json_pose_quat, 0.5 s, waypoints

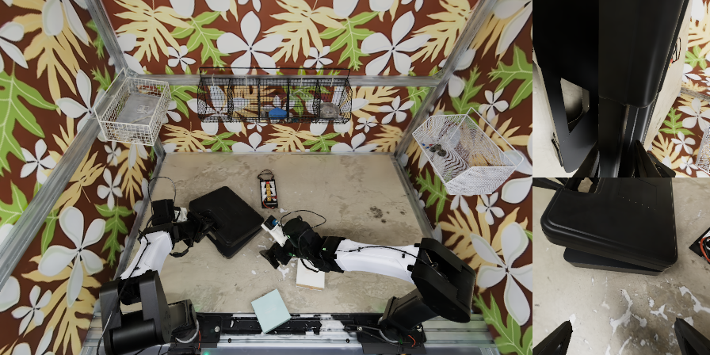R 236 49 98, 42 62 -66, 81 -59 -4, 94. L 300 265 101, 52 -54 -67, 53 -41 74, 31. Camera -117 67 883, 63 0 -78, 0 -100 0
{"right": {"position": [0.236, 0.049, 0.098], "rotation": [0.204, -0.817, -0.404, -0.357], "gripper": 0.094}, "left": {"position": [0.300, 0.265, 0.101], "rotation": [0.387, 0.830, 0.379, 0.134], "gripper": 0.031}}

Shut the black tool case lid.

{"left": {"position": [0.287, 0.281, 0.068], "rotation": [0.443, 0.814, 0.334, 0.175], "gripper": 0.036}}
